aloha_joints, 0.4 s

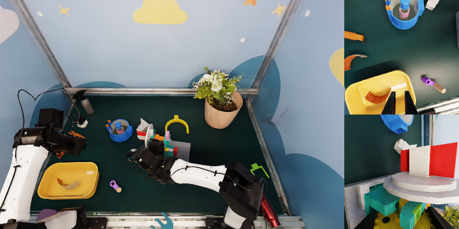R joints 63 95 62 -14 42 -43, 294 13 151, 82 13 -55, 56 -9 82, 68. L joints 6 69 75 -73 9 19, 259 307 230, 40 -11 -91, -26 -96 0, 14. Camera -117 -63 898, 63 0 -77, 0 -100 0
[0.102, 1.199, 1.301, -1.266, 0.162, 0.330, 0.14, 1.103, 1.664, 1.083, -0.248, 0.737, -0.751, 0.70]

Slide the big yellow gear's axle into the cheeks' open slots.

[0.102, 1.199, 1.301, -1.266, 0.162, 0.330, 0.14, 1.085, 1.672, 1.091, -0.236, 0.733, -0.766, 0.27]
